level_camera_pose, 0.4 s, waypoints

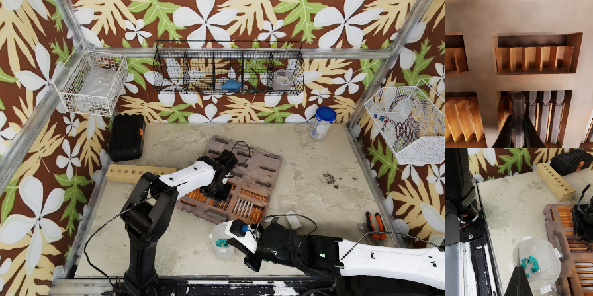R 24 692 219, -80 51 32, 36 0 93, 2. L -20 849 439, 5 99 12, 93 0 -38, 11. Camera 885, 0 78 63, 100 0 0
R506673305420551532536500593002 L495712360505599512593500462011

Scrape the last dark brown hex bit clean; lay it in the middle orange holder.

R506673305420551532536500593000 L495712360505599511593499462026
